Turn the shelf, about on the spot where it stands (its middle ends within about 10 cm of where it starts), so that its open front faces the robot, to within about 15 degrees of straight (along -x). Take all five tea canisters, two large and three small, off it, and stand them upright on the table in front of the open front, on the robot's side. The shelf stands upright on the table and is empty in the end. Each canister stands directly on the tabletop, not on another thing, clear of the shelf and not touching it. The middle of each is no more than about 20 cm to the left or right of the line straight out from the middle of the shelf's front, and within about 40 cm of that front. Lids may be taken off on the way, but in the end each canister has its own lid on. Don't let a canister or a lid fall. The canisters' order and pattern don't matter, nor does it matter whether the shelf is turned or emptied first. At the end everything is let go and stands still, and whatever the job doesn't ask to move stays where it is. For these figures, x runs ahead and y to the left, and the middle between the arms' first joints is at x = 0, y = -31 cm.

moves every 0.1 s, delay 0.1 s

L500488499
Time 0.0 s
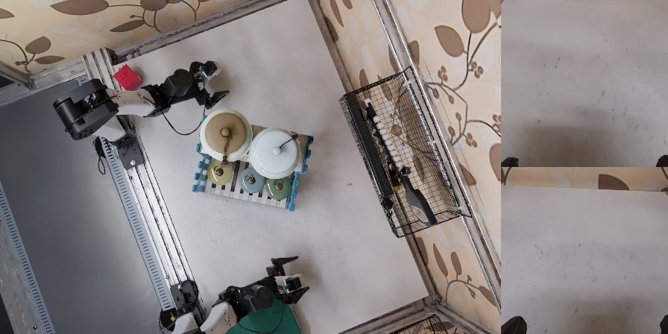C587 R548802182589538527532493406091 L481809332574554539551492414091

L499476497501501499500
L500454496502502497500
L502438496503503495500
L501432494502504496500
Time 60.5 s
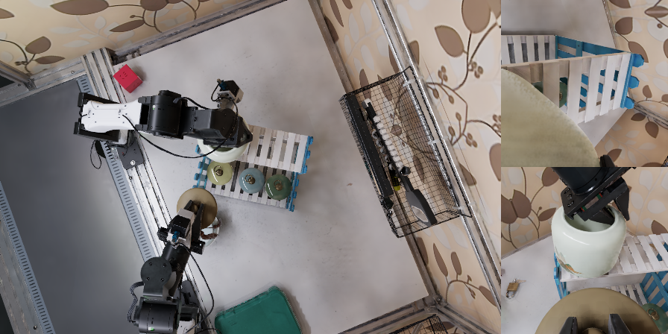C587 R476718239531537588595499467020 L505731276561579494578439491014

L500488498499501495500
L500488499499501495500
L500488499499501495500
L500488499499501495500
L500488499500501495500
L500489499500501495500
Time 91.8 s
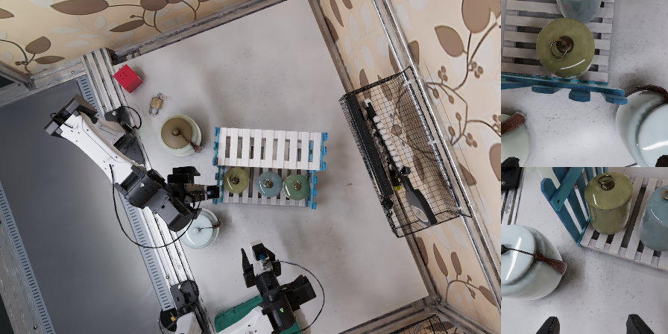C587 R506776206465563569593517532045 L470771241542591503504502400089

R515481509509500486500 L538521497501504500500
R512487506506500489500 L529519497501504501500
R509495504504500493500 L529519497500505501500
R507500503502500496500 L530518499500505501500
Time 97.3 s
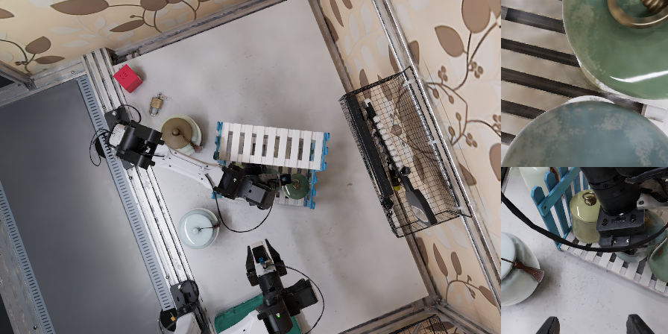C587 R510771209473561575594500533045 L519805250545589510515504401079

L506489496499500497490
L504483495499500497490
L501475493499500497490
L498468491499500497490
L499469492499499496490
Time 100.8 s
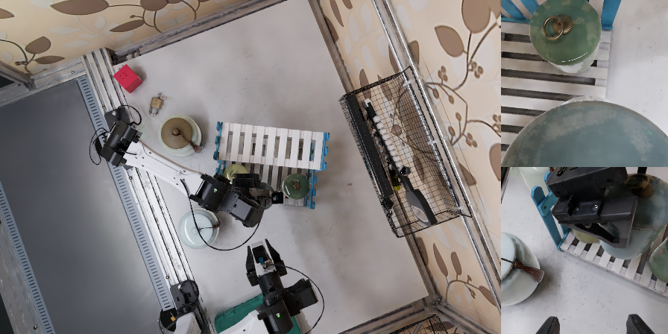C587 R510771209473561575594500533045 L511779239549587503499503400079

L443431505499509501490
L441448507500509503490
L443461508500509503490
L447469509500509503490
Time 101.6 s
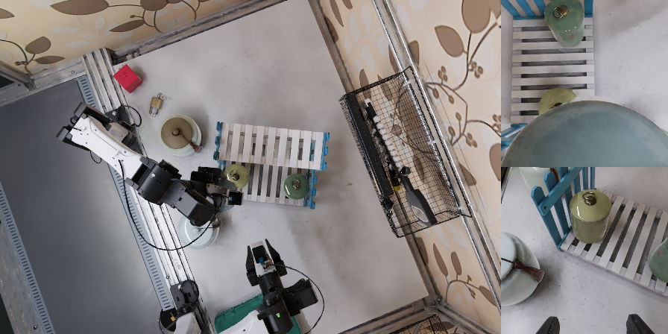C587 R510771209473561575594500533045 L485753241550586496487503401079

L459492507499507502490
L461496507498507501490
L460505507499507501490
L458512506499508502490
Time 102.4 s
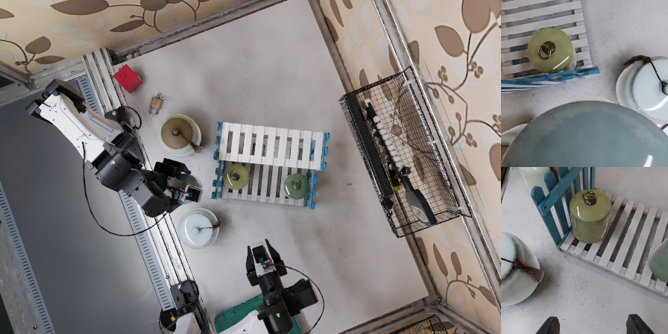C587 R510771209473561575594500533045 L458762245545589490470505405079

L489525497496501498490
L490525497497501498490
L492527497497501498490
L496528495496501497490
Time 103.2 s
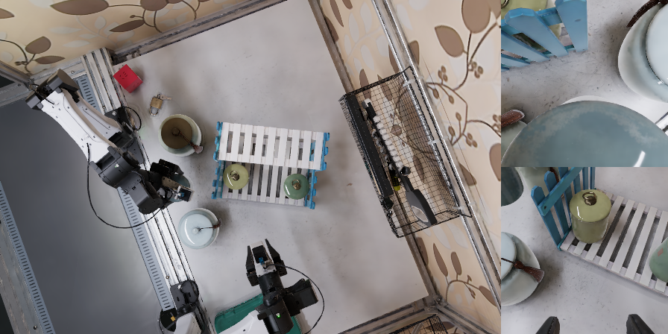C587 R510771209473561575594500533045 L451783245544589489466505406079

L498533493495500497490
L500531493495500497490
L502527493495500496490
L503514492495500496490
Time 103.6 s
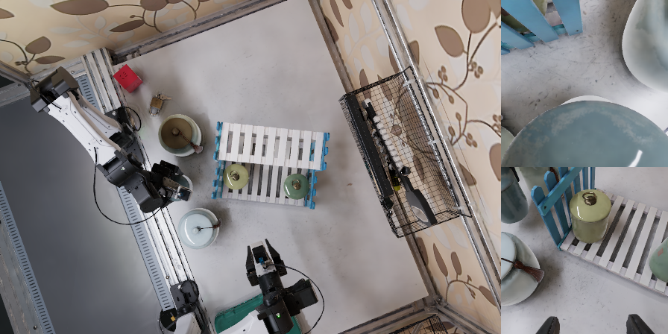C587 R510771209473561575594500533045 L448799245543589488465505407079

L504510492495499496490
L505509493496499497490
L504513495497499498490
L502513498
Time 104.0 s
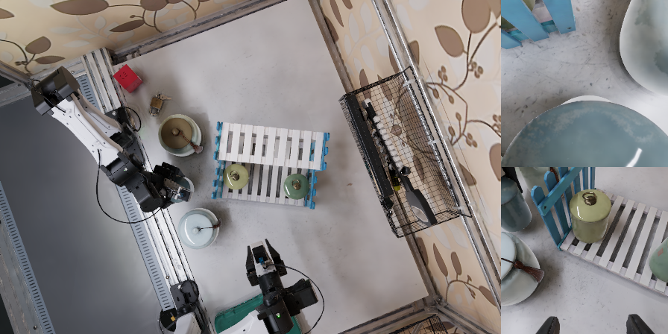C587 R510771209473561575594500533045 L448803244546588485465503406079

L502510498
L502507497
L502507497
L502509498
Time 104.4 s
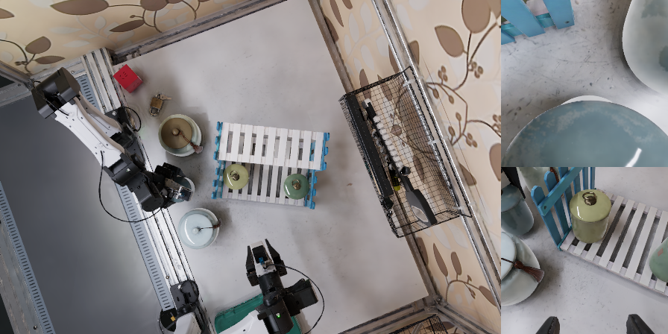C587 R510771209473561575594500533045 L448806244546587485465502406079

L501510499
L501508499
L501504499
L502501499
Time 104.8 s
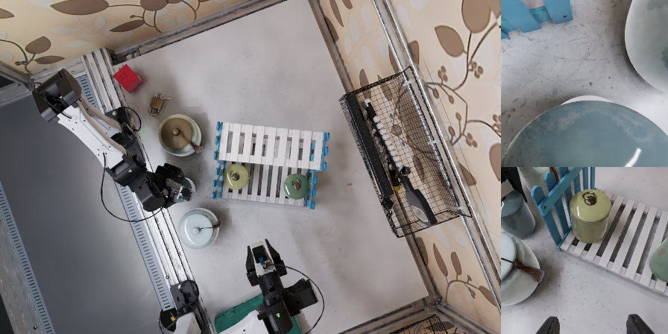C587 R510771209473561575594500533045 L448809244546588485465502406079

hold
hold
hold
hold
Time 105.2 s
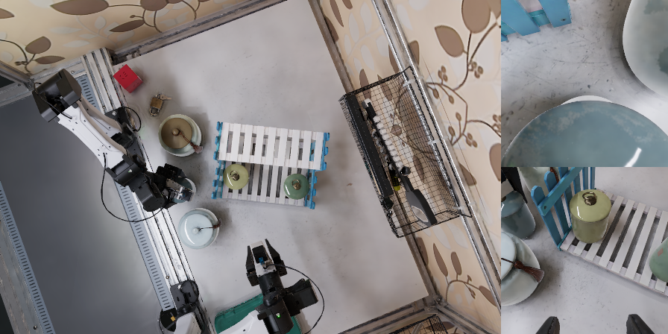C587 R510771209473561575594500533045 L449809243546587484465502406079

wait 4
L500500500500500500514
L500500500500500500512
L500500500500500500511
L497502502
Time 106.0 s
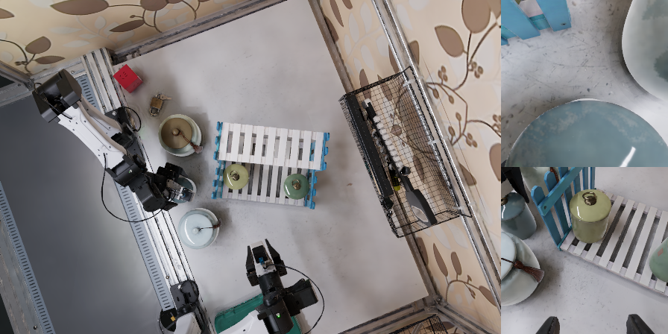C587 R510771209473561575594500533045 L450809243548586484465502406089

L496503502
L496503503
R502503509499497500500 L494494504
R505506519499493500500 L492484506
R508511531499488499500 L491475505
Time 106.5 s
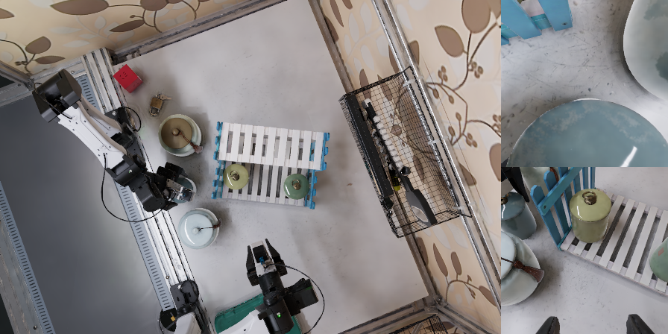C587 R511772209472561574594502534045 L449808244547587485466502406090

R508512539500484498500 L493468504
R505508531501486497500 L493477504
R501508531501485497500 L492478511502500502500
R496508532501483497500 L492475517503499502500
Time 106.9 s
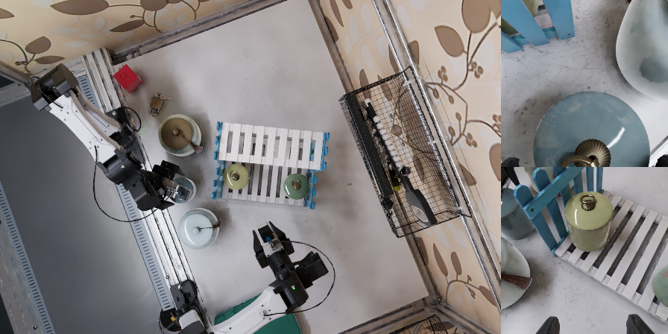C587 R514777220462561569589503546045 L448800244548586483466501406090

R495507529501484497500 L494475515
R491510527500484498540 L497475523501497501500
R490510523499485499540 L498479534502495501500
R490509526500484498527 L498479540502495501500
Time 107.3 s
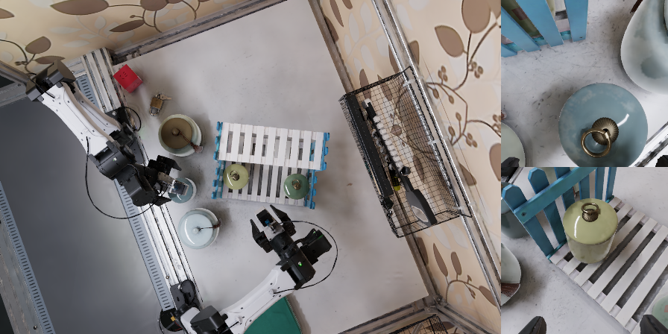C587 R513781230453562563581502559074 L447792249549586485469501405090

R488510525500484499507 L496476539501497499500
R487510522499485499500 L494476537501499499500
R487509521499485500500 L493477537501501498500
R490505513499489500500 L493484524502503500500
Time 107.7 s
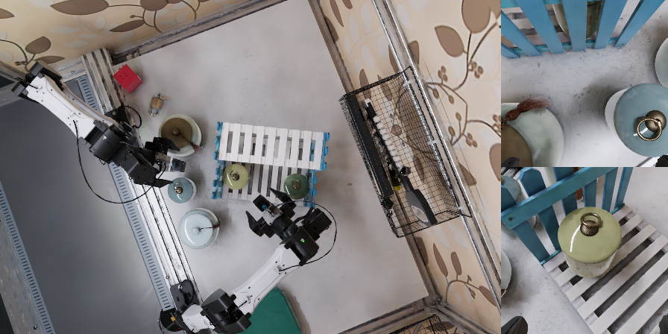C587 R510785240444563554570500572090 L449783264554583490481501402090

R488506511499491500500 L492484522501504499500
R486508510499491501500 L491482523501503498500
R486509515499490500500 L492478531500500496500
R489508513499492500500 L492482520499503496500
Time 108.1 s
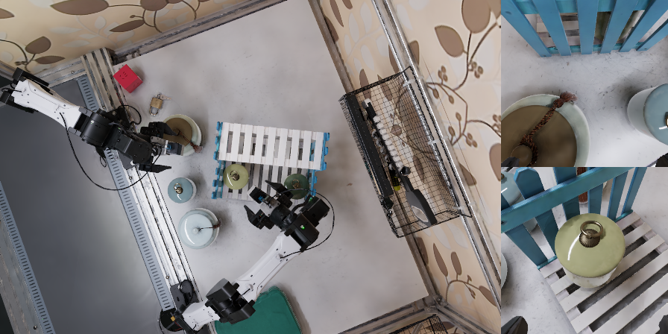C587 R508787244440563549564500577090 L447778275558581494488501401090

R489508508499494501500 L492483514499504496500
R490505503499497501500 L492486509500505497500
R491504503 L493484511499503496500
R491505504 L494483509499503495500
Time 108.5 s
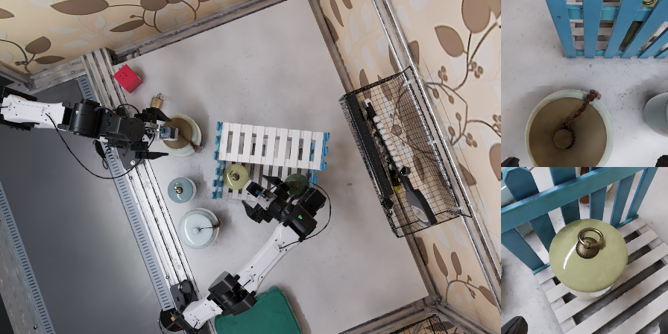C587 R506789246439563547561501579090 L446774282561579497492502400090

R491505504 L495486505499504496500
R493503503 L497490498499507498500
R495501502 L497490497499506497500
R496499502 L498490497499506497500
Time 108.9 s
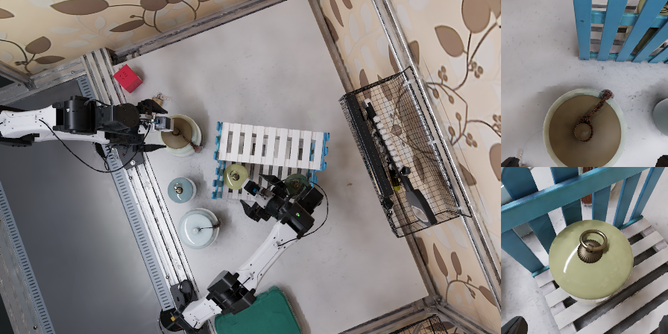C587 R505791247438563546560501580090 L444772286563577499496502400090

R496498501 L498489499499504496500
R496498501 L498488500499503496500
R496498501 L498487500499503496500
R496498501 L498488499499504496500
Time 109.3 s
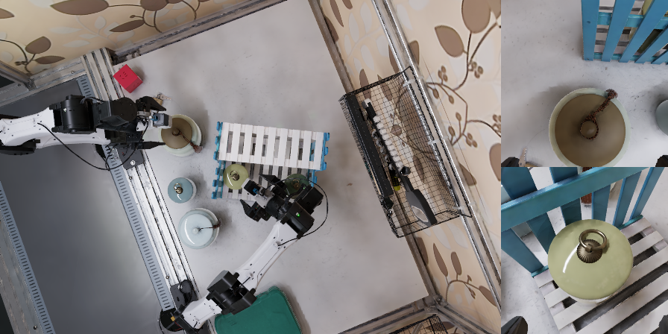C587 R504792247438563546560501580090 L444770288564577500498502400090

R497498501 L499490496499505496500
R498498500 L500493493499506497500
R499498500 L500493492499506497500
R500498499 L501493493499506497500
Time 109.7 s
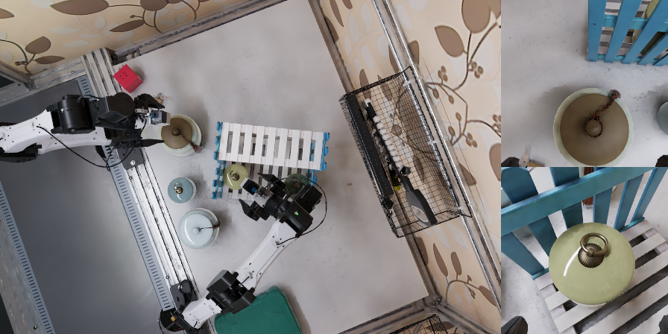C587 R504792248438563546560501580090 L443769289565576500498502400090

R500498499 L501493493499505497500
L501494495499504497500
L500496496499502498500
L500498498
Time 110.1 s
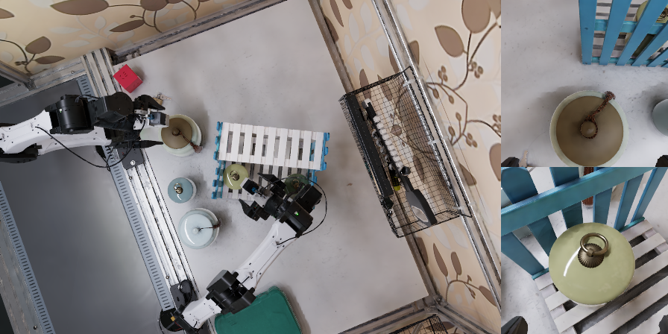C587 R504792248438563546560501580090 L443768287566575497495501400090

hold
hold
hold
hold
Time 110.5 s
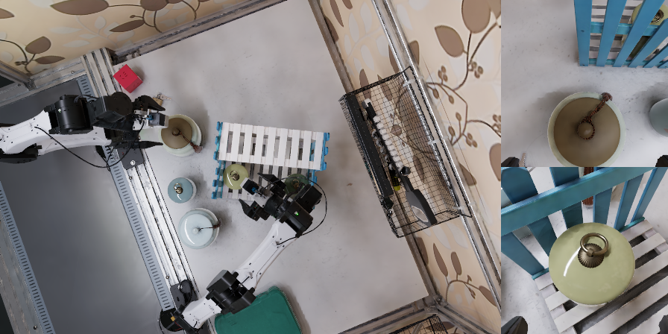C587 R504791248437563545560501580090 L443768287567574496494501400090

hold
R495504504
R489510508
R484515514
R482516519503499498500
R484515522504500497500
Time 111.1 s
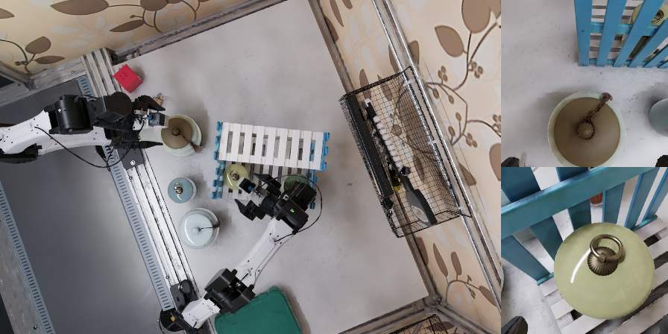C587 R499796248436563543559506580090 L443768287567574496494501400090

R487514522504501497500
R490512521504501497500
R490512520504501497500
R491510517504501498500
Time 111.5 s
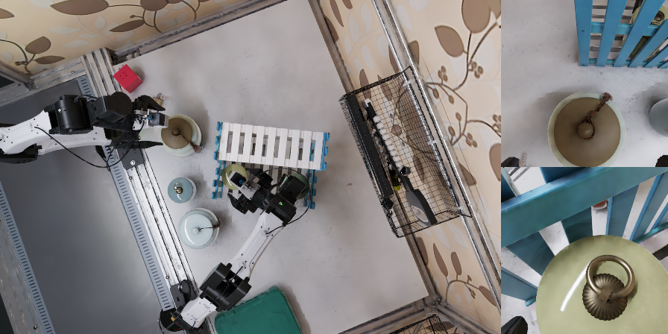C587 R494802252436564543559505581090 L443768287567574496494501400090

R493508515504501498500
R497502512504501498500
R500498510504501498500
R502496508504501498460
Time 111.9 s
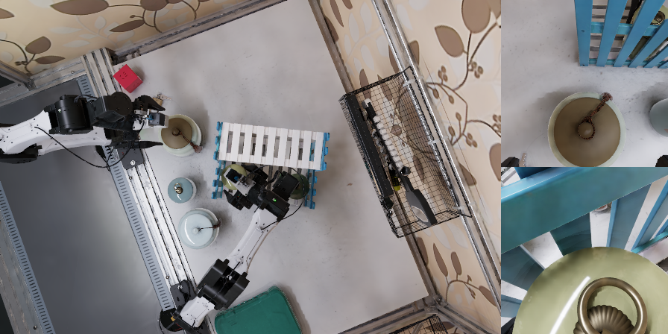C587 R491805255436564543559504581090 L443768287567574496494501400090

R502496507503500498460
R501496505503500499460
R501496505503500499460
R501496505503500499460
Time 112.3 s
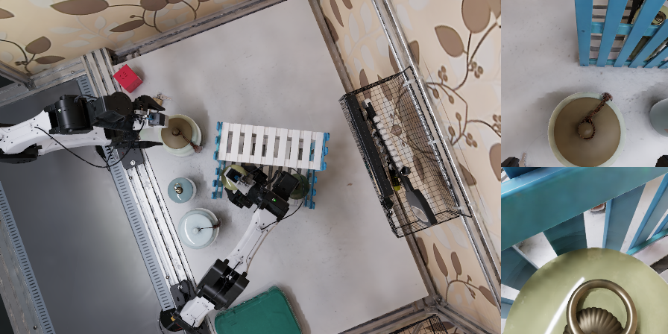C587 R491805255437564544559504580080 L443768287567574497494501400090

R502490503
R504484501
R506476498
R507468496
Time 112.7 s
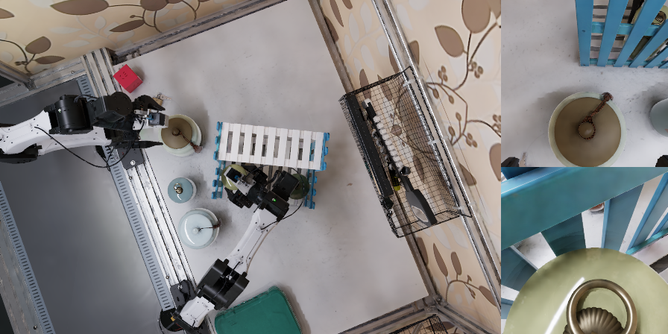C587 R491805255437564544560504580080 L443768287567574497494501400090

R507469497503500499490
R504474497503499499490
R503482497
R503487497
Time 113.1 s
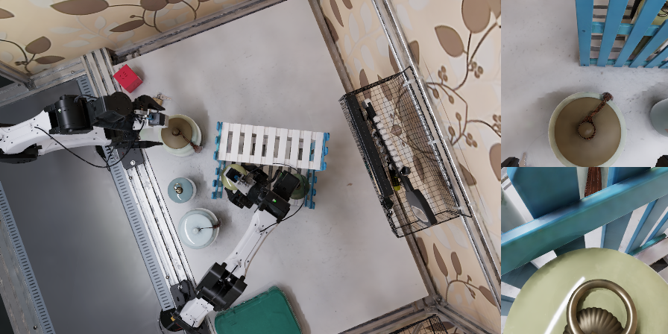C587 R492800255437565544559503581080 L443768287567574497494501400090

R504488498
R504488499
R504489500
R502491500
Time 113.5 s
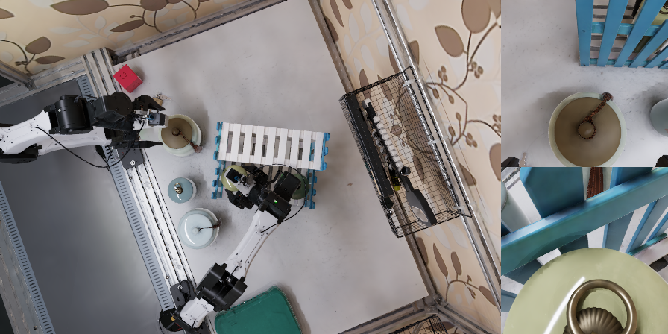C587 R493799254437565544559502581080 L443768287567574497494501400090

R500494501
R499497501
R499499501
hold
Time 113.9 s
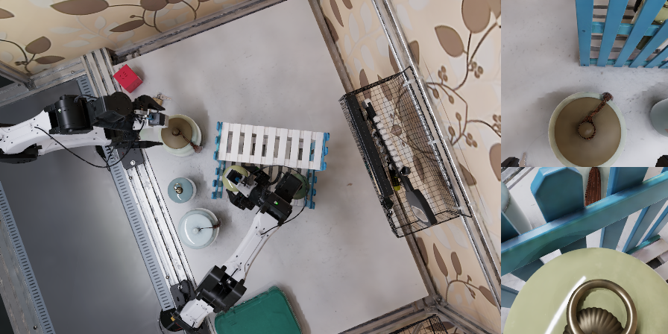C587 R493797254438565544559501581080 L443768287567574497494501400090

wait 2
R502498491
R506496481
R510493467
R511492457
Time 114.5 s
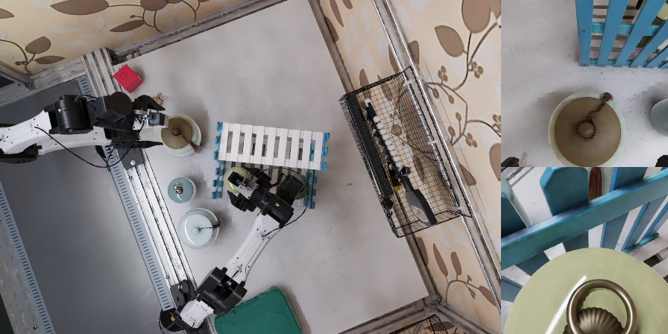C587 R495796251439565545559500581080 L443768287567574497494501400090

R507494463
R504497462499502502490
R503500460498504503490
R501502462498504503490
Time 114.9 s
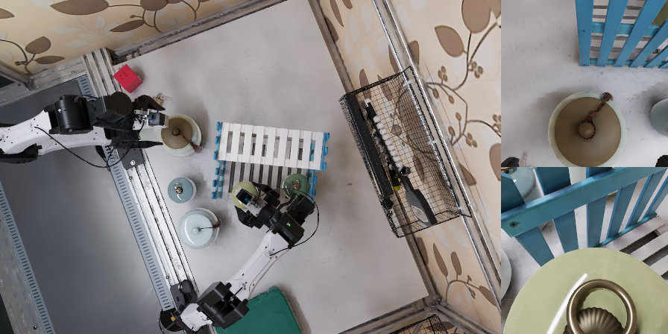C587 R500793240440564548562499579080 L443768287567574497494501400090

R504503467499509502490
R505507468499513502490
R503512469499518502490
R505514474499521502490
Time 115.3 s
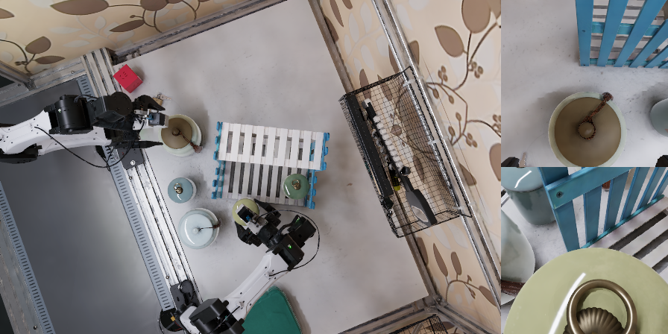C587 R501793228444564553569500572080 L443768287567574497494501400090

R505521480500521501490
R505527484500521501490
R498529489500517501490
R494526494500514501490
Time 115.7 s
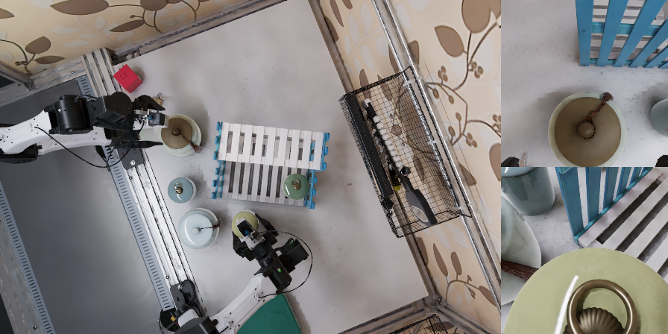C587 R500798219456564562582501557080 L443768287567574497494501400090

R496518500501509500490
R499516504501506499490
R500517506501504499490
R497519505
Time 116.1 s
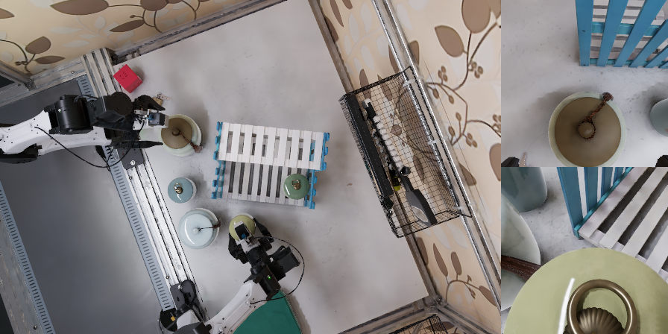C587 R499802217462564567587500550080 L443768287567574497494501400090

R495518504
R496517503
R498517503
R498518502
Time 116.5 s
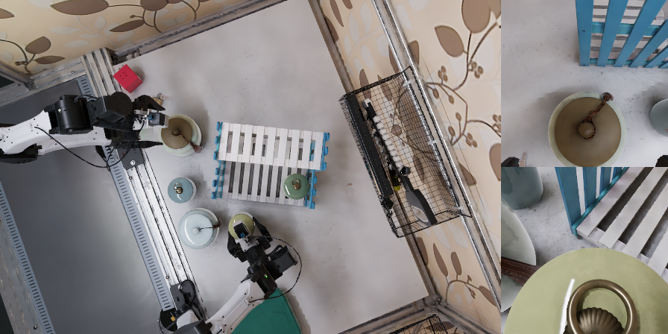C587 R498805218463564568587499548080 L443768287567574497494501400090

R498519501
R497519501498500503490
R496518500498500503490
R496518500497500503490
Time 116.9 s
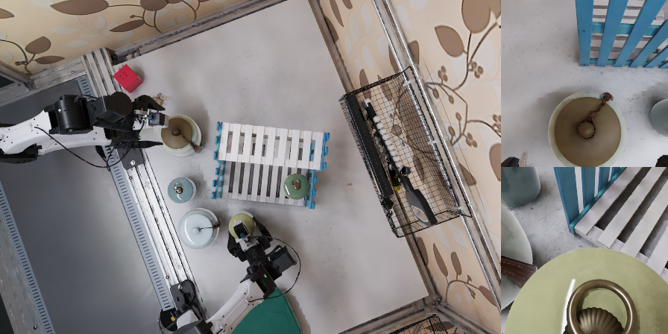C587 R498806218464563568588498548080 L443768287567574497494501400090

R496517500497500503490
R496516500497500503490
R495516500497500504490
R495514499497500503490
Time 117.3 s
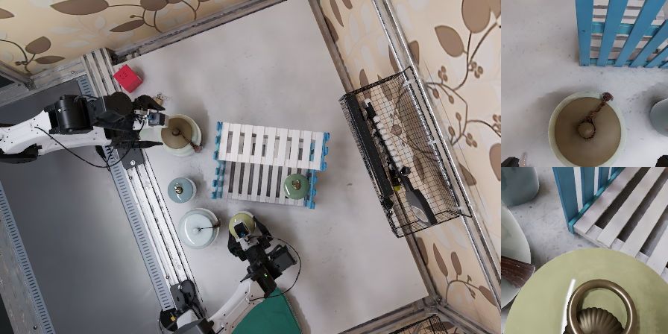C587 R498808219463563568587499548080 L443768287567574497494501400090

R497509499
R500503500
hold
hold
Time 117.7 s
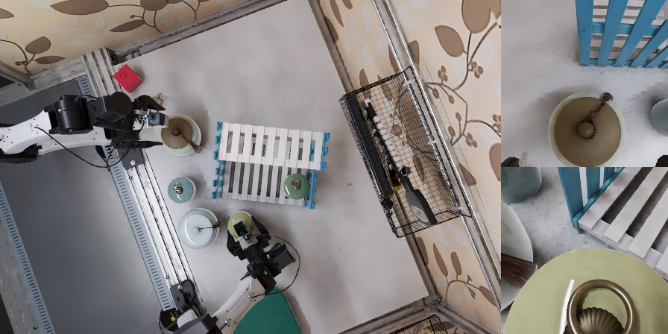C587 R497810218462564567587501548080 L443768287567574497494501400090

hold
hold
hold
R500500500500500500514
